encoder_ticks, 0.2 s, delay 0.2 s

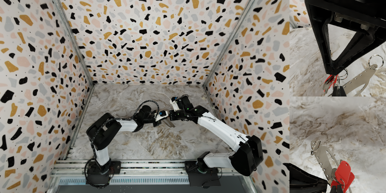R joints 30 75 60 -41 -5 21, 284 -120 167, 43 35 -83, 26 -93 -26, 2. L joints -45 102 48 35 30 24, 277 -89 146, 23 -93 -28, -96 -17 -23, 2. Camera -144 77 874, 64 -3 -76, -1 -100 3
2395,2906,2728,1583,1994,2285,2,1533,3210,2590,2448,2388,2319,2

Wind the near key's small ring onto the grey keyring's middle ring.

2418,2845,2643,1680,2041,2309,0,1535,3208,2594,2441,2386,2414,0
